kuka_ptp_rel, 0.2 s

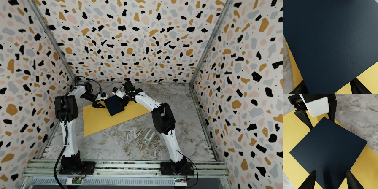R joints 36 129 110 -33 -23 -24, 432 89 114, 24 64 -73, 93 -37 -3, 50. L joints 5 138 111 -68 44 96, 453 222 42, -1 -71 -70, -100 0 2, 63. Camera -125 -69 879, 63 -1 -77, 0 -100 2

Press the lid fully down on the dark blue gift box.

R: PTP_REL {A1 0.04, A2 0.07, A3 0.07, A4 -0.12, A5 0.06, A6 -0.12}
R: GRIP(49.7)
L: PTP_REL {A1 0.14, A2 -0.04, A3 -0.10, A4 -0.01, A5 0.12, A6 -0.01}
L: GRIP(61.5)
